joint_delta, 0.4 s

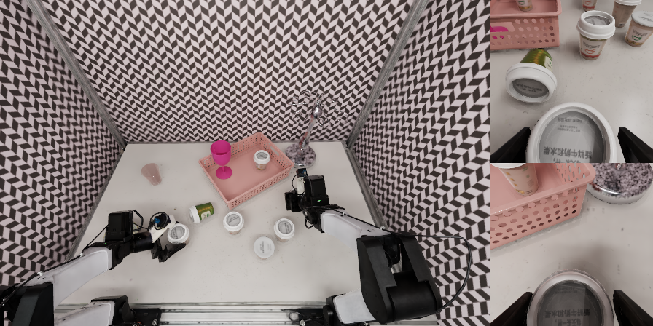R joints 8 88 41 3 -1 -1, 390 -247 70, 70 11 -71, 16 -99 0, 77. L joints 2 71 20 -4 52 48, 241 182 66, 39 -77 -50, -89 -46 2, 81. Camera -44 -55 793, 64 1 -77, 0 -100 -1

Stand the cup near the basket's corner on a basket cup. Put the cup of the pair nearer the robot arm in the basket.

R500506500500499500490 L499501501511489498489
